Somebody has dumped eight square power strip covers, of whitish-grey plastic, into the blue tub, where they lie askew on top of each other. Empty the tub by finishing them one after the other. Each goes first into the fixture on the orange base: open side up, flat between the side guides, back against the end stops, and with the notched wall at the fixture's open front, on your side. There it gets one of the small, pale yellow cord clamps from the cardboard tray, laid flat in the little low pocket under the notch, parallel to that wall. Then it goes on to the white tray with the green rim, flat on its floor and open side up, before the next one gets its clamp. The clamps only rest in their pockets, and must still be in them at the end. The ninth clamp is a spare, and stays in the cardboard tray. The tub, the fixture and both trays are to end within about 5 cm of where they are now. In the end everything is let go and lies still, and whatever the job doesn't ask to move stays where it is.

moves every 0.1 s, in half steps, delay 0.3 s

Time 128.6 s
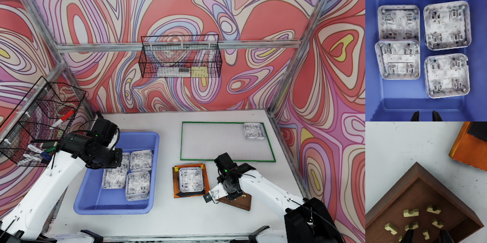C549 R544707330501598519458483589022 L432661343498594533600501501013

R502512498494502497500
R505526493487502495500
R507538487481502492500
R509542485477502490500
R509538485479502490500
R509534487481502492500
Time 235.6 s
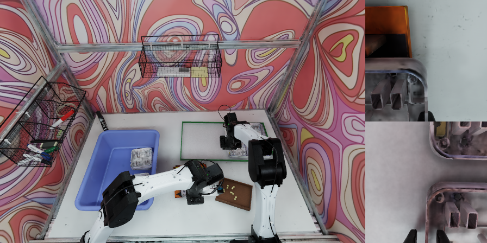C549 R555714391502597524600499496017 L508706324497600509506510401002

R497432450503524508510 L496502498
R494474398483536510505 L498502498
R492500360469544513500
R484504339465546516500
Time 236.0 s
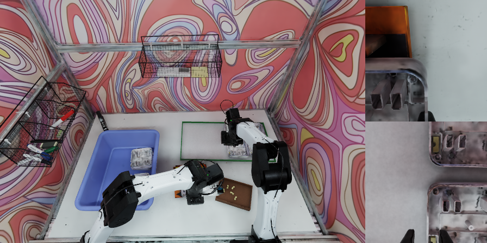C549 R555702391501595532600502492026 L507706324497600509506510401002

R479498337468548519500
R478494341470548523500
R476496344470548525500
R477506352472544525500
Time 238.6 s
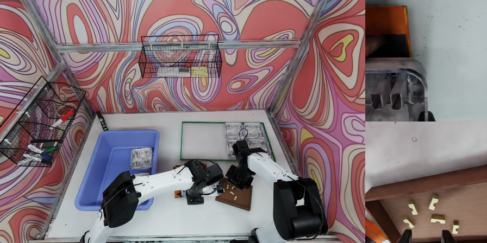C549 R551708335488599495581507442026 L508706324498599510507510401002

R503528488486500497500 L524504514493504473499
R503518494490500499500 L522502518493504471499
R504510496 L516500518493502473499
R502508498 L508510523494500477499
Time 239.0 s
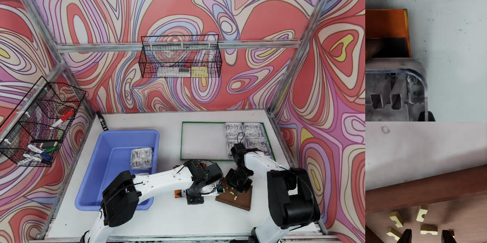C549 R552714332489598485581500441026 L508708324500600506507506400002

R502508498 L504520522494500484499
R504508498 L498532522497500492499
R502506498 L498534522
L498534522
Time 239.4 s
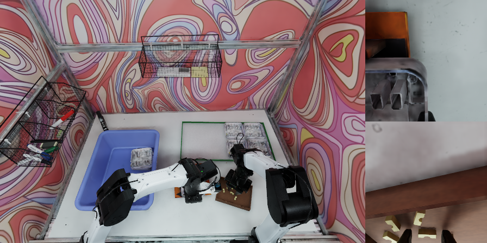C549 R552715332489598484581500441026 L508707324508600502508501400002

L498534522
L498534522
L498534522
L498530520
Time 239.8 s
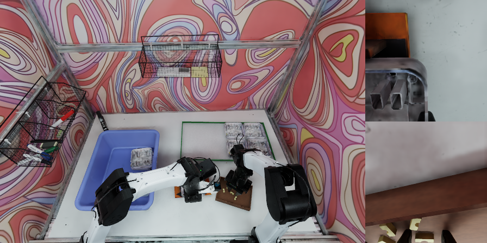C549 R552716332489598482581499441026 L508707324509600501508501400002

L501510512
L502498504
L502492502
L500492502
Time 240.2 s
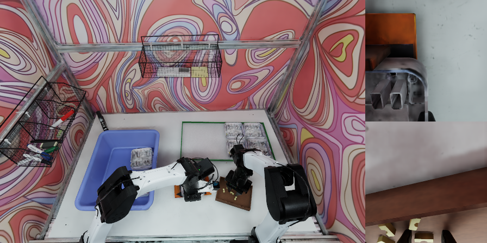C549 R552716332489598482581498441026 L508712327510599500508499400002

L500490500
L500490500
L500490500
L502490500
L502490500
L502492500
L502492502
L502490502
L502492500
L502492500
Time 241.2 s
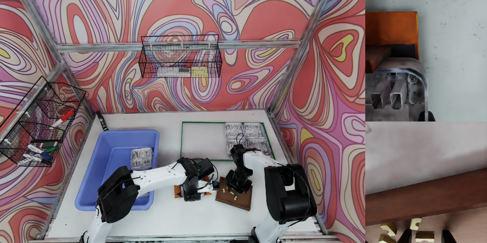C549 R552715332489598482581498441026 L508712327510600501508500400002

L502496498
hold
hold
hold
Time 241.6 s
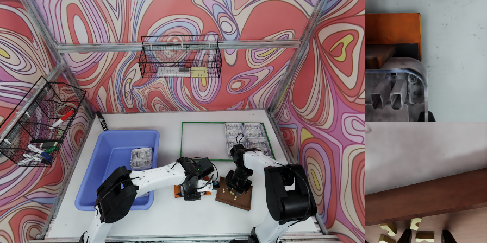C549 R552715332489598482581498441026 L508711328511599502508501400002

L501506508
L502512518502498500499
L502516522
L501520526
L498522524502498502499
L500526520
L499526514500500504514
L499526512500500504508
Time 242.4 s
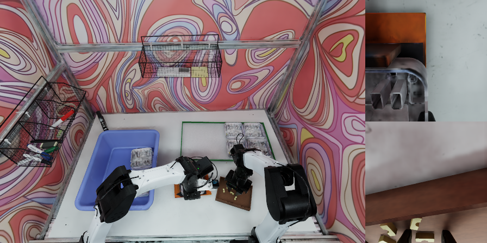C549 R552715332489598482581499441026 L508711329512599503508502400002

L499526508498500504506
L498526500494500505500
L497526494492502505529
L497524488490502505529
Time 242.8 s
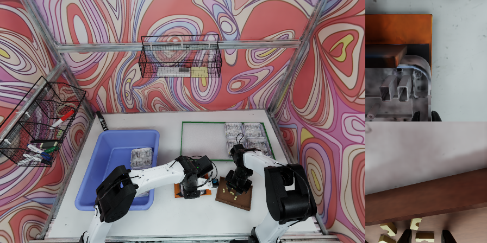C549 R552715332489598482581499441026 L508711330512599504509503400009

L497522490492502505515
L499520490492502505500
L503496490496500498500
L505470489499500494500
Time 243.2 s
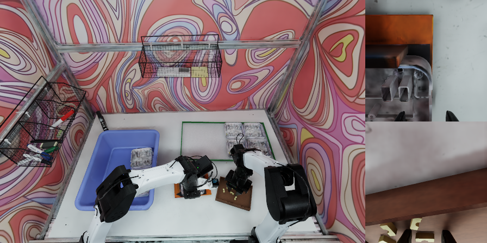C549 R552715332489598482581499441026 L508711330512599504508503400038

L495434490503492490475
L485402491505484485475
L448388499501460490486
L413390511497440494500
L375416521494422499500
